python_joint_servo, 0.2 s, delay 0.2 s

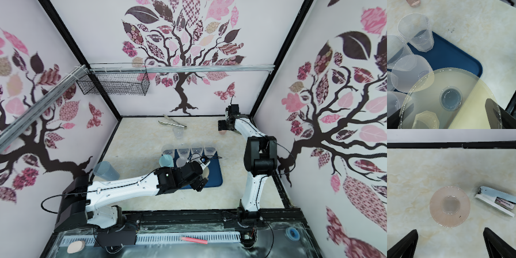R joints 1 117 94 -33 0 1, 522 -299 119, 55 1 -83, 0 -100 -1, 87. L joints -72 94 67 -21 -12 -14, 184 -96 157, 44 -53 -73, -78 -63 -1, 82. Camera -61 -59 800, 64 -1 -77, -2 -100 0
right.servo_j([0.021, 2.042, 1.640, -0.578, 0.001, 0.011])
right.gripper.move(0.087)
left.servo_j([-1.251, 1.636, 1.168, -0.373, -0.218, -0.251])
left.gripper.move(0.082)

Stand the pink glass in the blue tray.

right.servo_j([0.021, 2.115, 1.662, -0.523, -0.002, 0.008])
left.servo_j([-1.241, 1.661, 1.125, -0.305, -0.213, -0.244])
left.gripper.move(0.059)
